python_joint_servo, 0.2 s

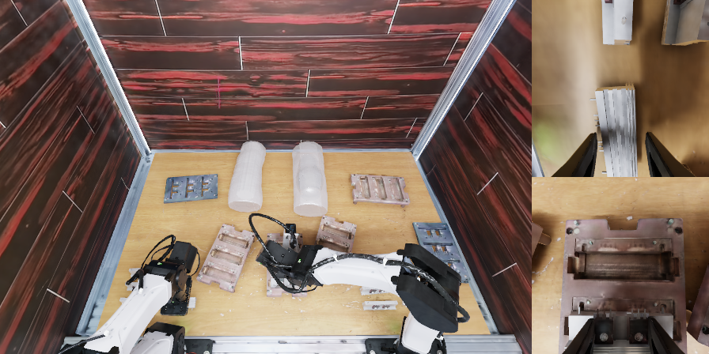R joints 64 102 64 -34 25 60, 231 -2 57, 50 6 -86, 1 -100 -6, 44. L joints -10 57 26 -57 -10 -100, 126 313 25, 4 17 -99, 100 0 4, 40. Camera -111 57 890, 63 0 -78, 0 -100 -1
right.servo_j([1.114, 1.775, 1.116, -0.586, 0.436, 1.039])
right.gripper.move(0.044)
left.servo_j([-0.167, 1.002, 0.452, -0.997, -0.174, -1.747])
left.gripper.move(0.040)

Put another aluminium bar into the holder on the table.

right.servo_j([1.116, 1.785, 1.119, -0.588, 0.441, 1.041])
right.gripper.move(0.062)
left.servo_j([-0.161, 1.002, 0.453, -0.998, -0.174, -1.739])
left.gripper.move(0.000)
